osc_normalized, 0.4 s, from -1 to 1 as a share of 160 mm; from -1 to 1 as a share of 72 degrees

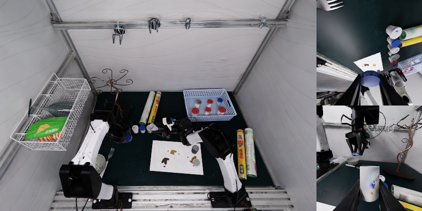R 342 89 144, -6 99 11, 100 6 6, 33. L 275 234 171, 8 -34 -94, 91 -37 21, 39. Camera -83 62 905, 62 0 -78, -1 -100 -1

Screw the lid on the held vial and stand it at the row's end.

[0.000, 0.000, 0.000, 0.000, 0.000, 0.000, 0.56, 0.255, -0.339, 0.141, -0.026, 0.010, 0.050, 0.27]
